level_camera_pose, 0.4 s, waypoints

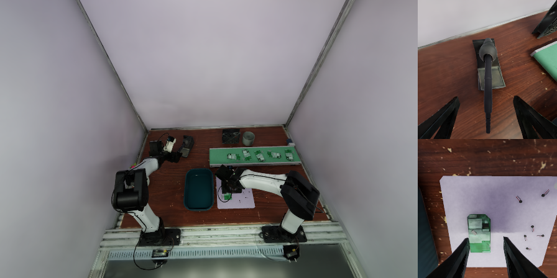R 94 858 333, -1 98 21, 100 1 2, 51. L -249 798 559, 31 65 70, 91 0 -41, 86. Camera 898, -3 77 64, 100 3 0
R524714333499598521600501502051 L438699390531565570591500459086

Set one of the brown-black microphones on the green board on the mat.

R536714333497599511600503503051
